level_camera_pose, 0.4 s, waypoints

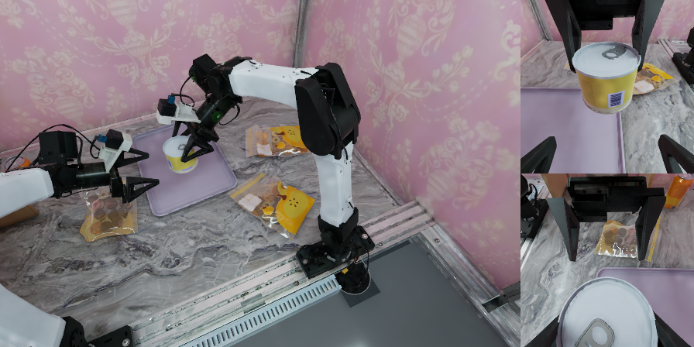R -200 507 492, -68 62 -38, -47 2 88, 74. L -283 538 448, 83 35 44, 47 -1 -88, 95. Camera 712, 0 78 63, 100 1 0
R450627373432562462453502588074 L429634362583535544547499412095

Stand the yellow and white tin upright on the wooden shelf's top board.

R450627373432562462453502588060 L434635364582535544548499412095
